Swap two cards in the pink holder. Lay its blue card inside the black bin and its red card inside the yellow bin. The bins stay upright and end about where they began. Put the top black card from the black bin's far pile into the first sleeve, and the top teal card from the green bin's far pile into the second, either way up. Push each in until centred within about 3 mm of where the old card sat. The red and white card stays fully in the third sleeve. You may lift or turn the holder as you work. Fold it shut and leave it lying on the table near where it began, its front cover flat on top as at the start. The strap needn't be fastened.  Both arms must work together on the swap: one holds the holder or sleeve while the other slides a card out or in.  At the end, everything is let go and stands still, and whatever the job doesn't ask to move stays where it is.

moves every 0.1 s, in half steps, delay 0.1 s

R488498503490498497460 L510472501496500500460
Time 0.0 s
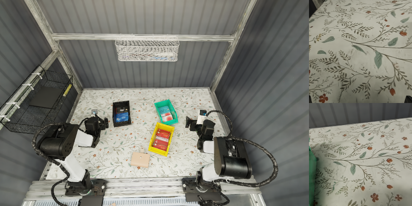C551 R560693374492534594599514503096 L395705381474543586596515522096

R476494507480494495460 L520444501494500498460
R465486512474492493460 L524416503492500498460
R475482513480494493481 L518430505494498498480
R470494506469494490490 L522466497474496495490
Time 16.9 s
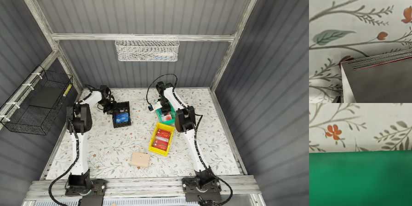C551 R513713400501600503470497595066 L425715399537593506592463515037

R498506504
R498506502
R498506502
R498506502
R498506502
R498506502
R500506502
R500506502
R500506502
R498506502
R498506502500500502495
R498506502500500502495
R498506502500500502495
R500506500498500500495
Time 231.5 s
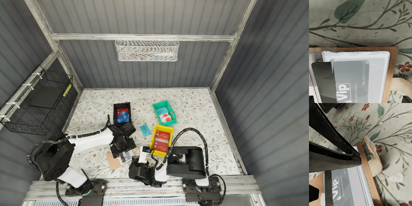C551 R461712318448548571575566511000 L451712325507600501589493545091

R502504498 L480508491497498510500
L480506491497498510500
R502504500 L484504493498498508500
L488502493498498506500
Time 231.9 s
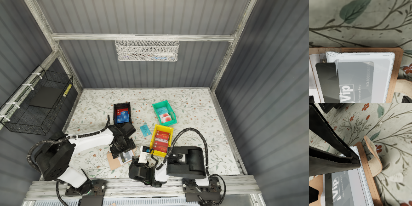C551 R461712318448548571575566511000 L449713324505600501589495546091

R502504498 L492502496
R502504498 L494502496
R502504498
R502504498
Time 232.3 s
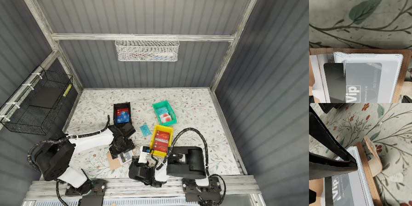C551 R461712318448548571575566511000 L448713323503600500588497547091

hold
R502504498
R502504498 L506504502502502498495
L510508505502502498495
R502504498 L512512507
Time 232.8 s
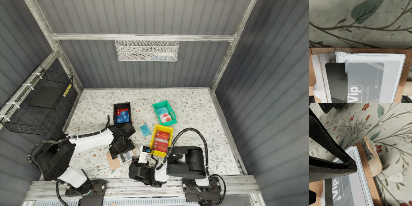C551 R461712318448548571575566511000 L448714323503600500589498546088

L514512509504504496500
R502504498 L513510511504502494500
R502504498 L512510509504502494500
R502504498 L511506511504502496500
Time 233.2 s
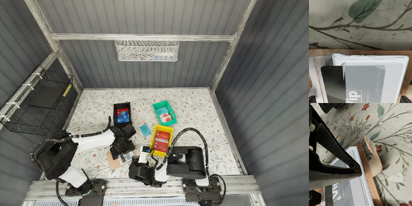C551 R461712318448548571575566511000 L448715323502600500589498546087

R502504498 L510504509
R502504498 L510500509
R502504500 L510498509504502496500
R502504498 L510498509
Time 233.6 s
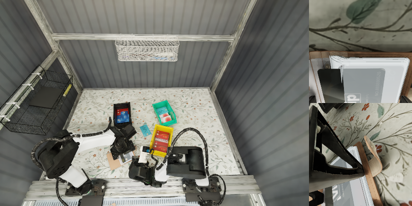C551 R461712318448548571575566511000 L449716323503600500589498546087

R502504498 L510498509
R502504500 L508498508
R502504498 L506498506
R502504498 L504500504
hold
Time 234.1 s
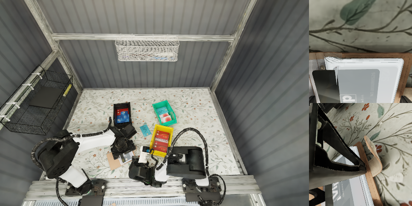C551 R461712318448548571575566511000 L449716324504600501589496545087

R502504500
R502504500
R502504498
R502504498 L500500500500500500495
R502504500 L500500500500500500495
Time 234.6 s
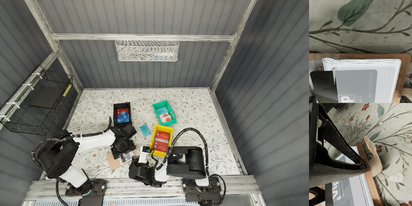C551 R461712318448548571575566511000 L450716324504600501589496545086

R502504500 L500500500500500500495
R502504498 L500500500500500500495
R502504498 L500500500500500500495
R502504500 L500500500500500500495
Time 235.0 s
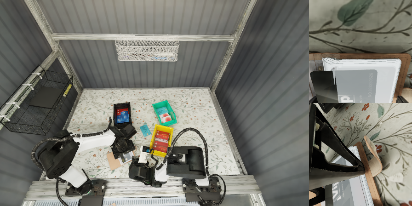C551 R461712318448548571575566511000 L450716324504600501589496545079

R502504498 L500500500500500500495
R502504498 L500500500500500500495
R502504500 L500498500500500500495
R502504500 L500498500500500498495
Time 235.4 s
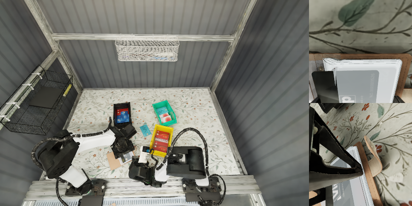C551 R461712318448548571575566511000 L450716324504600501589496545072

R502504498 L502498500500500498495
R502504498 L502498500500500498495
R502504498 L502498500500500498495
R502504498 L500498500498500498495
